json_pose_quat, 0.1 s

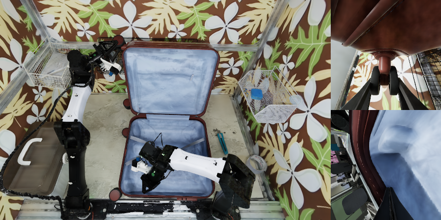R 61 27 116, -47 46 -76, 59 -48 -65, 0. L 598 168 478, 51 -81 29, 49 0 -87, 46. Camera -110 -55 899, 62 0 -79, 0 -100 1
{"right": {"position": [0.061, 0.027, 0.116], "rotation": [0.326, -0.851, -0.392, 0.125], "gripper": 0.000}, "left": {"position": [0.598, 0.168, 0.478], "rotation": [0.381, -0.039, 0.595, -0.707], "gripper": 0.046}}

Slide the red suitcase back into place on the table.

{"right": {"position": [0.056, 0.025, 0.114], "rotation": [0.325, -0.850, -0.391, 0.139]}, "left": {"position": [0.595, 0.170, 0.487], "rotation": [0.390, -0.042, 0.589, -0.706], "gripper": 0.039}}
